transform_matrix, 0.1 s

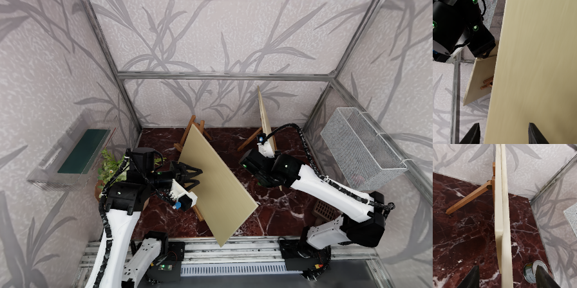R 284 -143 311, 84 -33 -43, -11 -88 45, 49. L 158 140 351, 31 -88 -36, -36 24 -90, 41. Camera -144 94 876, 65 -3 -76, -2 -100 2
right matrix: 0.524 -0.114 0.844 0.284 0.333 -0.884 -0.327 -0.143 0.784 0.452 -0.426 0.311; gripper: 0.049
left matrix: -0.882 -0.357 0.309 0.158 -0.407 0.242 -0.881 0.140 0.239 -0.903 -0.358 0.351; gripper: 0.041

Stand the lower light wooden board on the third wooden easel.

right matrix: 0.524 -0.090 0.847 0.284 0.325 -0.898 -0.296 -0.143 0.788 0.430 -0.441 0.304; gripper: 0.050
left matrix: -0.882 -0.356 0.309 0.158 -0.407 0.241 -0.881 0.140 0.239 -0.903 -0.358 0.351; gripper: 0.040
